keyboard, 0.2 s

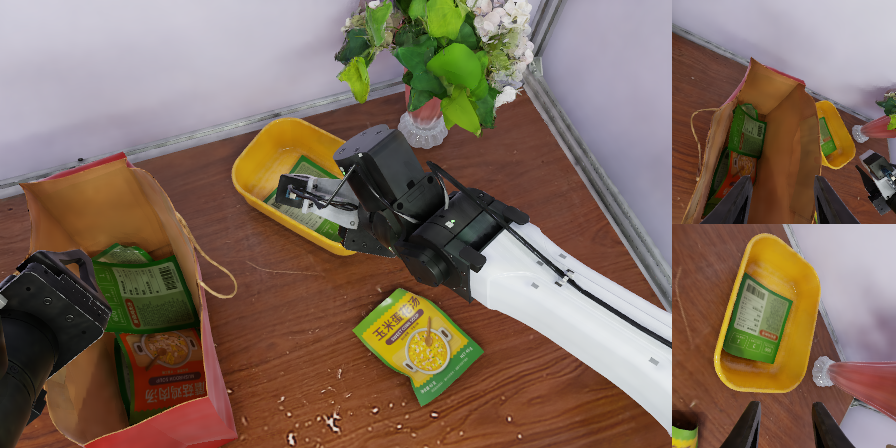R 24 589 342, -26 73 63, 24 -59 77, 39. L -230 413 159, -16 63 76, 79 -39 48, 46. Camera 774, -1 89 46, 100 1 0

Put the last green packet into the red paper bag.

R> d5 f8 w4 q6 l6 L> f1
